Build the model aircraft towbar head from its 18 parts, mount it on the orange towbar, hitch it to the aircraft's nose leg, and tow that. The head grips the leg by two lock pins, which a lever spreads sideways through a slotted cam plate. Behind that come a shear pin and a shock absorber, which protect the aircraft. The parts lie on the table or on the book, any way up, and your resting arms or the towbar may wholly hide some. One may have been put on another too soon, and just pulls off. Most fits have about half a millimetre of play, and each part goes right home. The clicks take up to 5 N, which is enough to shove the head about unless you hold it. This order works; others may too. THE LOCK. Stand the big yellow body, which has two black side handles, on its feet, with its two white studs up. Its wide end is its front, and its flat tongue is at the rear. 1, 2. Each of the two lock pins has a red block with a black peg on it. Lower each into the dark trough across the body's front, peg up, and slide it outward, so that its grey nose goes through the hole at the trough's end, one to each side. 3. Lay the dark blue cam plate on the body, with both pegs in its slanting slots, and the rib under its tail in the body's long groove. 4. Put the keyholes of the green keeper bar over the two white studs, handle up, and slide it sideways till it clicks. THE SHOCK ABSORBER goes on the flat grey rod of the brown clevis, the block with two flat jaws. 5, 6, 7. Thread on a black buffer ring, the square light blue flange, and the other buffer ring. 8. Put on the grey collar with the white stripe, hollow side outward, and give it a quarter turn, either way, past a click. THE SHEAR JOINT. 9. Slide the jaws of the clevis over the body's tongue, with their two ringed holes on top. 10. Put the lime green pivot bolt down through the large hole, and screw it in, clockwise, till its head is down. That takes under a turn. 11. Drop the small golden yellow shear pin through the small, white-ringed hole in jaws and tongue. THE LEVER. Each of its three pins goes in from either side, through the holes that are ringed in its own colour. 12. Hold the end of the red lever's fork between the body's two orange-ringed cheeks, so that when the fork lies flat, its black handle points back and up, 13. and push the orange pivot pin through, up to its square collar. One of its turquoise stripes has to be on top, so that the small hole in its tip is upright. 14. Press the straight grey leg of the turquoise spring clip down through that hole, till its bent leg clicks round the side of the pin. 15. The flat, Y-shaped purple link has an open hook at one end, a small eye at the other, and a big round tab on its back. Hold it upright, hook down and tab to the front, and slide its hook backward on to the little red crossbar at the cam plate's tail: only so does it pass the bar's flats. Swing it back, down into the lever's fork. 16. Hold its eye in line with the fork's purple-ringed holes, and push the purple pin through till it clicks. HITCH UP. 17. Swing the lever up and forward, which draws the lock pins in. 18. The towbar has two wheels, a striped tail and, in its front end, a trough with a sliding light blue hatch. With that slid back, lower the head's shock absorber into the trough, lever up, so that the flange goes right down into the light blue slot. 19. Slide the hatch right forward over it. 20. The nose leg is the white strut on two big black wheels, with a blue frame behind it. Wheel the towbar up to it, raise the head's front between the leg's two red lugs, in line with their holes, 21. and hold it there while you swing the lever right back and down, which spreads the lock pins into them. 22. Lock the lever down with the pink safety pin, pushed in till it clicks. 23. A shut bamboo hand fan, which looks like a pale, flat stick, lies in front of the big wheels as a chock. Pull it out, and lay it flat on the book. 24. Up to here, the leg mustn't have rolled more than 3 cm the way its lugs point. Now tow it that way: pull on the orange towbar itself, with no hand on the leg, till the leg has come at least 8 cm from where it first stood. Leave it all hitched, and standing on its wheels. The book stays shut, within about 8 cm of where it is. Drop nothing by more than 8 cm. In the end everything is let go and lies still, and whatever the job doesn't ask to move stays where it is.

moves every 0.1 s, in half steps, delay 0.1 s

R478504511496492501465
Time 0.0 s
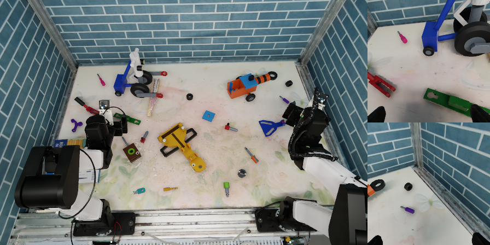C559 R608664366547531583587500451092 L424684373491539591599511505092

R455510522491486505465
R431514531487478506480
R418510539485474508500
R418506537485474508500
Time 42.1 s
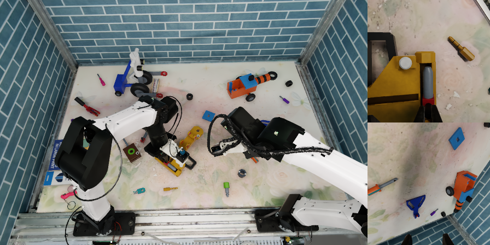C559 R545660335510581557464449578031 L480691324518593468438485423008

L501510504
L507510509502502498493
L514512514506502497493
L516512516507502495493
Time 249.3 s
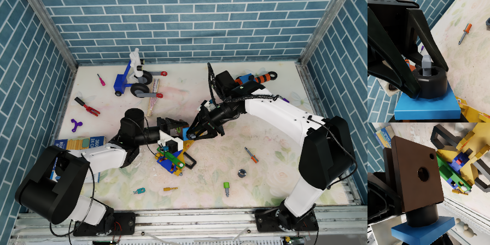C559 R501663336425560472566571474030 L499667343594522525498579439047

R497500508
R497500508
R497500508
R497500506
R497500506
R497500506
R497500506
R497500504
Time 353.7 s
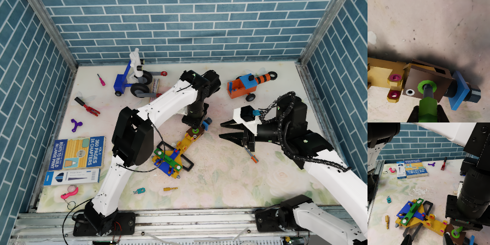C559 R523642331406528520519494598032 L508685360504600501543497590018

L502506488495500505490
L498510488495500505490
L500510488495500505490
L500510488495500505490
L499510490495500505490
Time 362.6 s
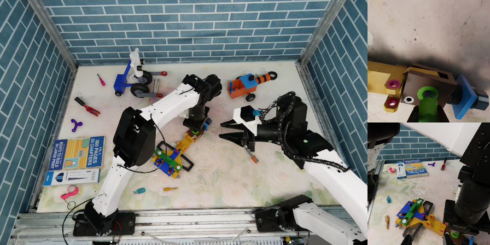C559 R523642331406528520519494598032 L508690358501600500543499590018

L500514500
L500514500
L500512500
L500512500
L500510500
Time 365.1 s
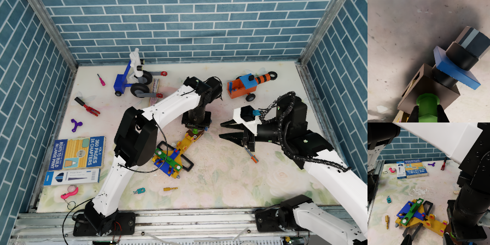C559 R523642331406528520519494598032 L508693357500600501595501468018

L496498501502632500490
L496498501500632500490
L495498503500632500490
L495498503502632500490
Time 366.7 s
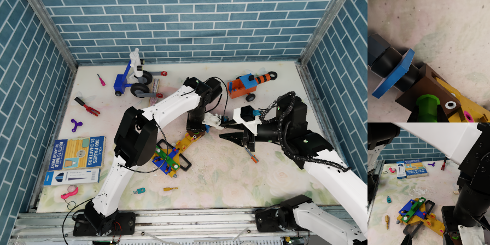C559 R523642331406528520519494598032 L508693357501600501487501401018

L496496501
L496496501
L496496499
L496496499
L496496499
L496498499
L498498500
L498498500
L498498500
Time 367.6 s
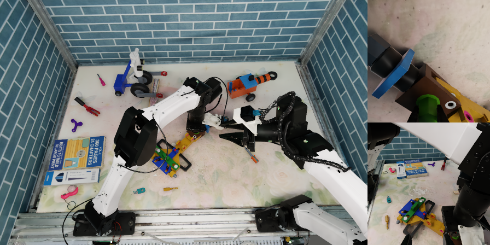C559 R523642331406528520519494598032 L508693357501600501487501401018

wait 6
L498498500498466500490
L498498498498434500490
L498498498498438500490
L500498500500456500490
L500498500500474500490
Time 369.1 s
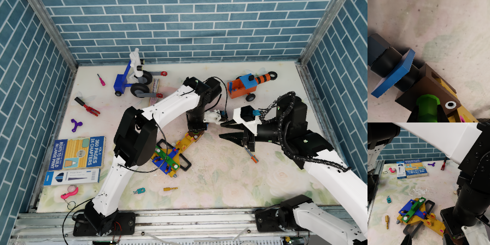C559 R523642331406528520519494598032 L507693357501600501514500401018

hold
hold
hold
hold
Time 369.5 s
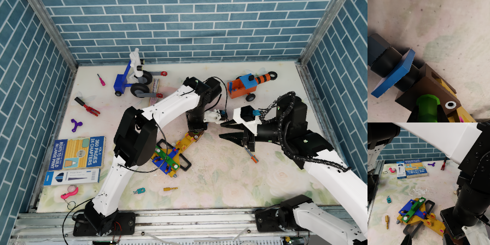C559 R523642331406528520519494598032 L507693357501600501516500401018

L500498500500506500490
L500498500500512500490
L500498500500512500490
L500498500500510500490
L502498498500508500490
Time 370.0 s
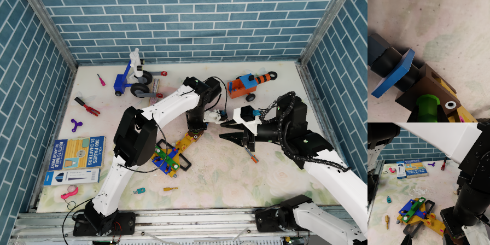C559 R523642331406528520519494598032 L507693357501600500513500401018

L502498498500506500490
hold
hold
hold
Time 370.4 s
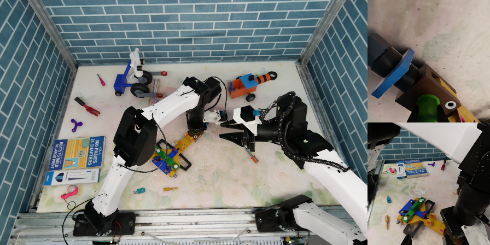C559 R523642331406528520519494598032 L507693357501600500511500401018

hold
hold
hold
hold
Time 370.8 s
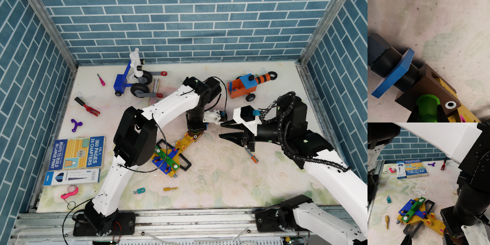C559 R523642331406528520519494598032 L507693357500600500511500401018

hold
hold
hold
L504498501
L504498501
L504498501
L504498503
L504498503
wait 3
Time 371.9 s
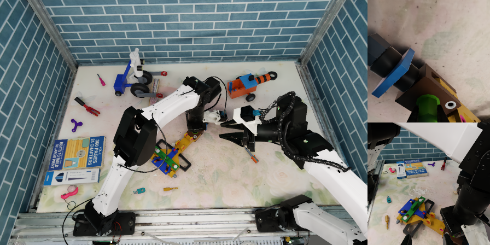C559 R523642331406528520519494598032 L507693357500600501510501401018

hold
L502502502502506498490
L502502502502512498490
L502502500500512498490
L500502500500510500490
L500502500500506500490
hold
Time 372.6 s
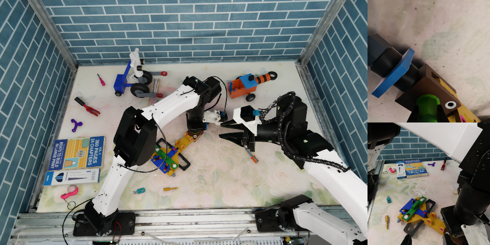C559 R523642331406528520519494598032 L507693357500600501508501400018

hold
L500502500500510500490
L502502500500512500490
L502502500500510500490
L502502500500508500490
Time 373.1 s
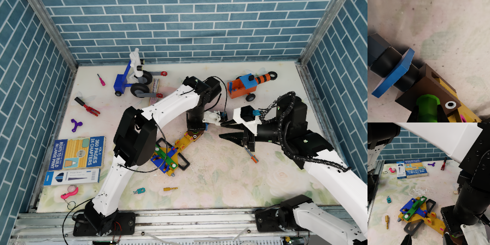C559 R523642331406528520519494598032 L507693357500600501504501400018

hold
hold
hold
hold
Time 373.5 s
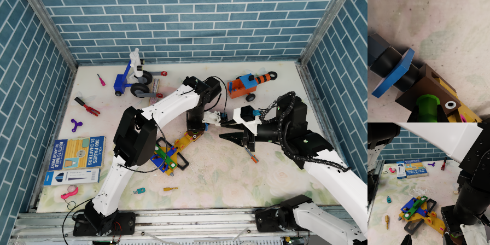C559 R523642331406528520519494598032 L507693357500600501501501400018

hold
hold
hold
L500502500500498500514
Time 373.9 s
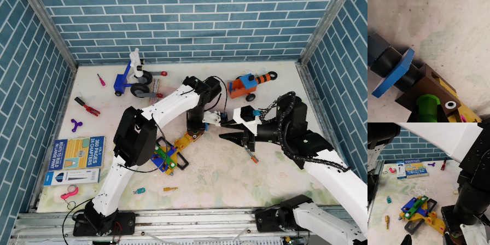C559 R523642331406528520519494598032 L507693357500600501501501400019

L500502500500498500511
L500502500500498500508
L502506502
L501506504
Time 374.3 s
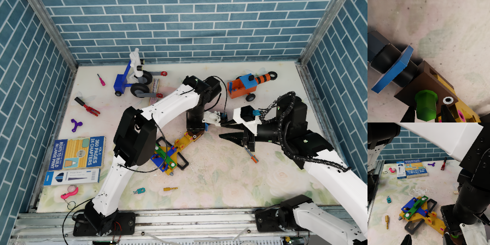C559 R523642331406528520519494598032 L506692357500600500501500400028

L501506504
L504506503
L504506503
R511506495500498498500 L502490500
R519512491501496494500 L500474500
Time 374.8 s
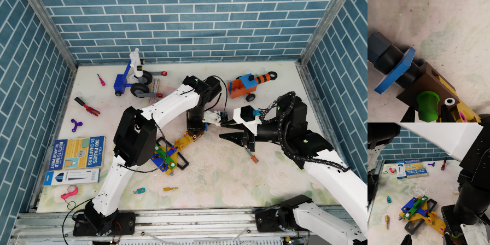C559 R523642331406528520519493598032 L507692358501600501502501400028

R535518479503492492500 L500460484498498502500
R545518464503486492500 L502452470
R547506450505484497500 L494462439495496505500
R545498438504480501500 L496464415495494505500
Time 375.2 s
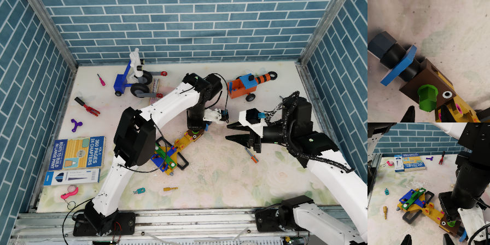C559 R530646330408532522520490598032 L507689355500600500503500400028

R533496436502480502500 L494462416497494504500
R527488435501482508500 L491466420502494500500
R523480435500484512500 L487476423502492500500
R523474435502486516500 L483486421502492502500
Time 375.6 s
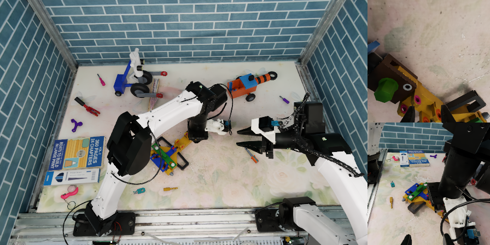C559 R536645324407531519515487598032 L505686341496600497505497400028

R519464438503490521500 L485488423504492501500
R515458439503492523500 L481492421504492501500
R510456443503494525500 L476494424504490499500
R507452450503498525500 L472496429504490499500
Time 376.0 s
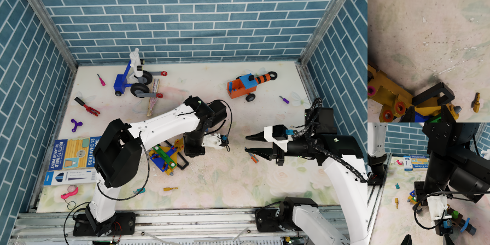C559 R541641318405525520516483597032 L501687326493600496507497400028

R504456458501500524500 L469498431506490499500
R503456462501500524500 L469502433504490499500
R502460470499500522500 L466504437504492501500
R501464476499500520500 L467506445504492499500
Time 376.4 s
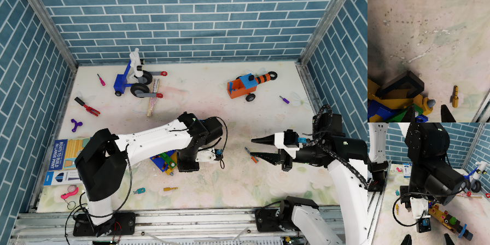C559 R542636314404517522519478596032 L494688313491600496511497401028

R499472482496500518500 L470506455504492499500
R498474484496502516500 L475504462504494499500
R498476488494502513500 L483502475504496499500
R497478490494502513500 L487502480
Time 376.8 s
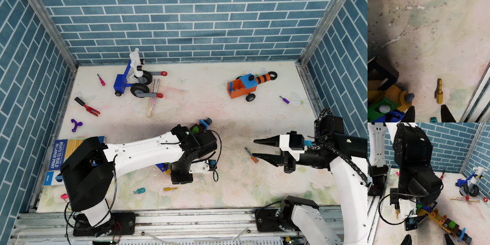C559 R543635313404515523520478596032 L490690307491599496513498401028

R497482492492500513500 L486502482504496499500
R497484494492500511500 L486500484
R497486494490500511500 L486498484
R497486494490500511500 L488498488
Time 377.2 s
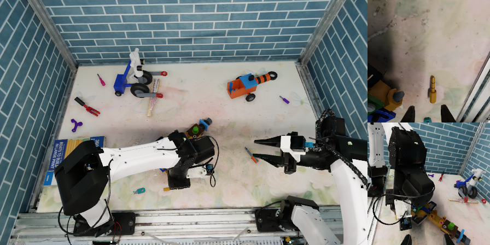C559 R543634312404513524520478595032 L488691305491600497515498401028

R499488494493500509500 L488498486
R499492496493500507500 L488500486502500500500
R498494498 L489498490
R500498500 L493498495
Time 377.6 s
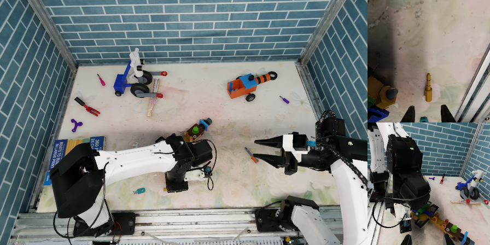C559 R542632312403510523521482596032 L487692303491600497515498401028

L496496497
L496494497
L496494497
L496494497
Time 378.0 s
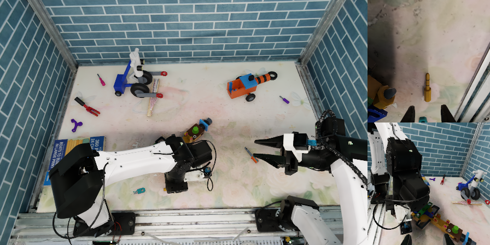C559 R542632312403510523521483596032 L487691302491600497515499401028

L496496499
L496498499
hold
hold
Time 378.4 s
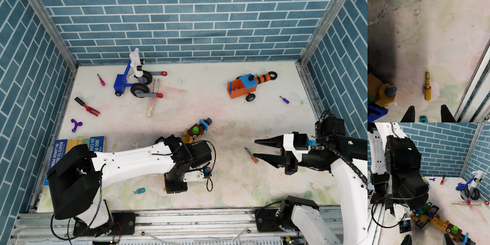C559 R542632312403510523521482596032 L487691302491600498515499401028

hold
L496520499
L496534499500502502500
L498544500
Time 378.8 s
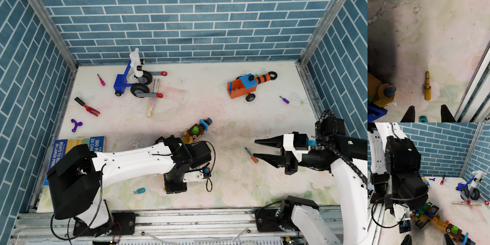C559 R542632312403510523521482596032 L485694302490599498515499401028

L508538503500504498500
L509536507
L509534507
L505534507
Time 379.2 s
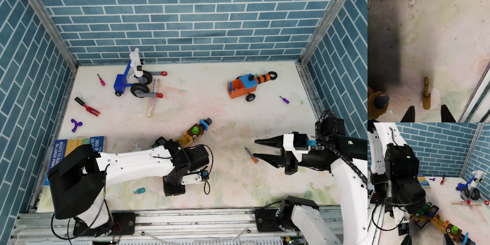C559 R542632312403510523521482596032 L485697302491600498515500401028

L505526507
L505526505
L505526505
L504530503
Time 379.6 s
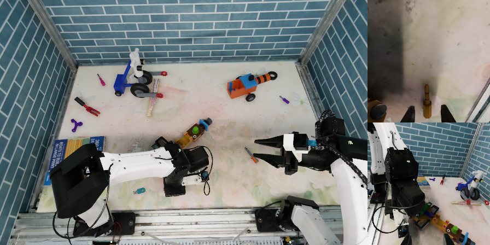C559 R542632312403510523521482596032 L485699302492600499514500401028

L502530502
L501524504
L503518505
L503514505
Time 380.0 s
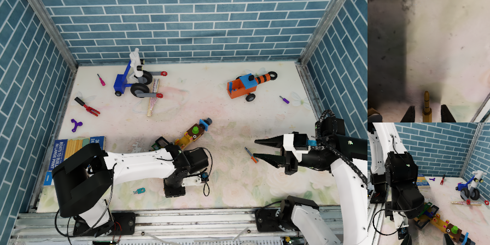C559 R542632312403510523521482596032 L485701302492600499514500401028

L502514502
L502512502
L502512502
L500510502
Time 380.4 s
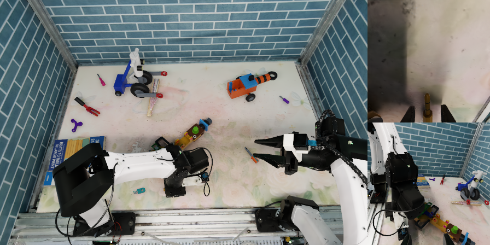C559 R542632312403510523521482596032 L485703302491600498513499401028

L502506502
hold
hold
hold
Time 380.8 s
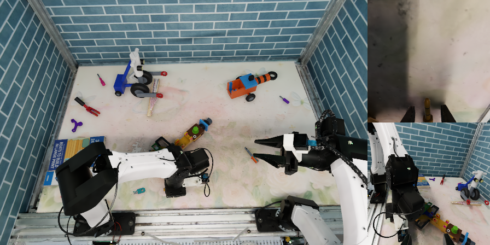C559 R542632312403510523521482596032 L486703302491600498512499401028

L500500500500498500471
L500498502500498500471
L500498502500498500489
hold
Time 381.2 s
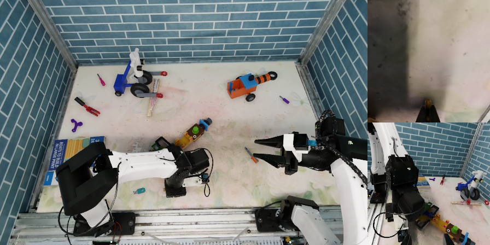C559 R542632312403510523521482596032 L486703302491600498513499401004

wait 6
L508498501496494497496
L514496504493490495496
L522492505491484495496
L524490503489482492496
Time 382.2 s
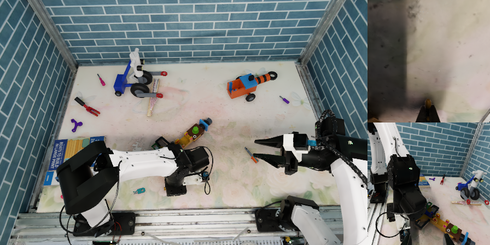C559 R542632312403510523521482596032 L487703304492600496517498402004

L526488500485480492496
L527488498483478492496
L532486500481476491496
L536482501479472489496
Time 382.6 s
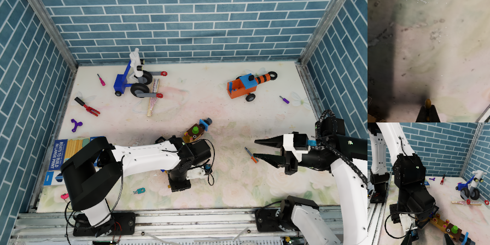C559 R542632312403510523521482596032 L491701306496600491526493404004

L542478506476468486496
L545474508472464486496
L549470511468460485496
L551468511466458483496
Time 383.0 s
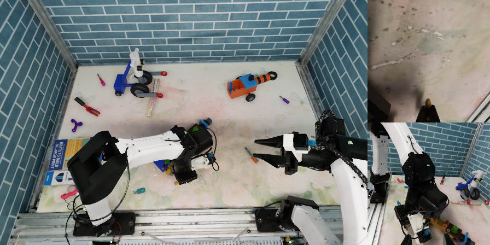C559 R542632312403510523521482596032 L499697311507598481544480412004

L549466513466458483496
L549464513464458483496
L548460517462458483496
L548458519462458483496
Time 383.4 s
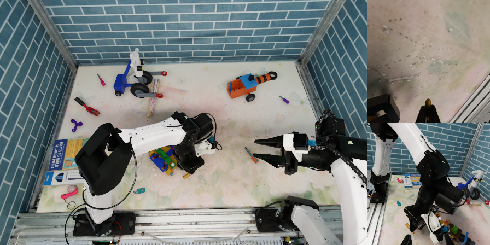C559 R542632312403510523521482596032 L505692317520593471559465427004

L545456523460458482496
L545454523460460482496
L543452526460460482496
L541450528460460482496
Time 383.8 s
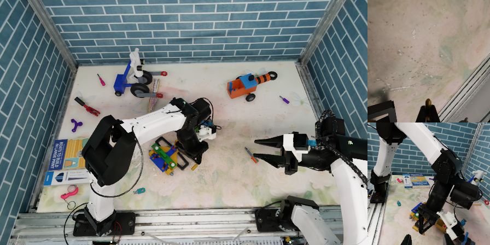C559 R542632312403510523521482596032 L511687323533587464568452445004

L538446532458460480496
L535444535456462480496
L533444537456462480496
L531442539457464478496
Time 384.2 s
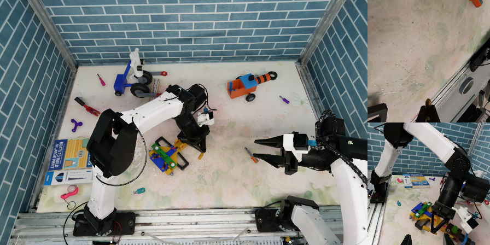C559 R542632312403510523521482596032 L515680332548578459573439468004

L527440540455464477496
L524436544455466475496
L520434547455466475496
L517432549453466475496
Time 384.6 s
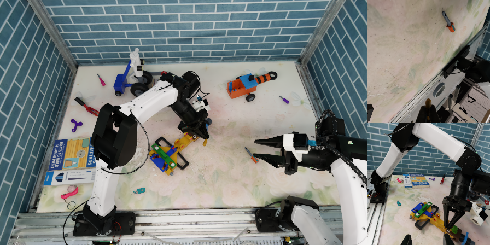C559 R542632312403510523521482596032 L518671343564564458570428497004

L511430550453468473496
L509430552453470473496
L504438543457474474496
L503444533461480476496
